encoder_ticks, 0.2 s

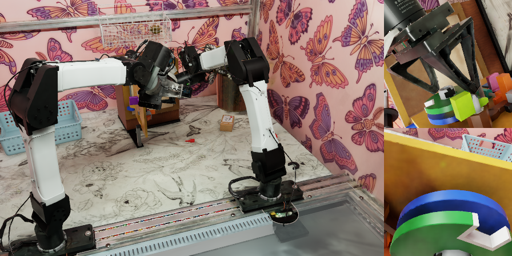R joints 12 117 90 -27 -68 -66, 420 -52 205, 2 96 -28, 97 5 24, 81. L joints -61 94 82 -28 -35 75, 307 -44 265, 80 -27 -53, -44 33 -83, 82. Camera -685 148 715, 82 -26 -51, -30 -95 0
2190,3376,3073,1741,1276,1297,81,1358,3119,2984,1726,1653,2902,82

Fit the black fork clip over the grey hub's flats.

2149,3357,3087,1635,1244,1228,78,1358,3119,2984,1726,1653,2902,82
